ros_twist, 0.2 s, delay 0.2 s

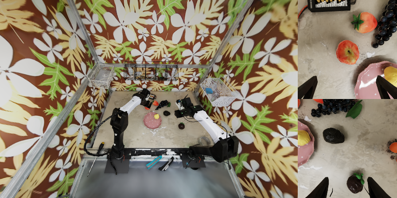R 304 -216 165, 41 12 -90, 30 -95 1, 65. L 434 92 125, 36 -17 -92, -44 -90 0, 95. Camera -114 60 885, 63 0 -77, 0 -100 0

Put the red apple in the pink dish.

right_twist: {linear: {x: 0.000, y: 0.000, z: 0.000}, angular: {x: 0.00, y: 0.00, z: 0.00}}
right_gripper: {position: 0.066}
left_twist: {linear: {x: 0.038, y: -0.018, z: -0.110}, angular: {x: 0.00, y: 0.02, z: 0.00}}
left_gripper: {position: 0.096}
